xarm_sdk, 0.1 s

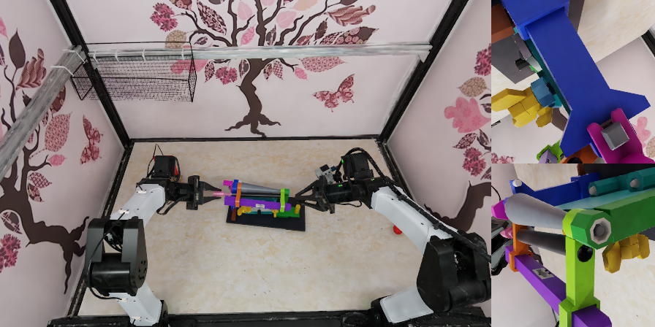R 318 -114 186, 18 84 -51, -22 -47 -85, 20. L 363 148 154, 22 -86 -46, 86 -6 51, 16. Camera -126 64 894, 64 -1 -77, -3 -100 0
right.set_servo_cartesian([318.4, -113.7, 185.8, -120.8, 5.5, -15.7])
right.set_gripper_position(188)
left.set_servo_cartesian([363.4, 147.8, 153.8, 131.9, 46.6, 47.4])
left.set_gripper_position(148)

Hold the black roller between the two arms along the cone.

right.set_gripper_position(184)
left.set_servo_cartesian([364.2, 142.3, 153.6, 131.6, 46.5, 47.2])
left.set_gripper_position(3)
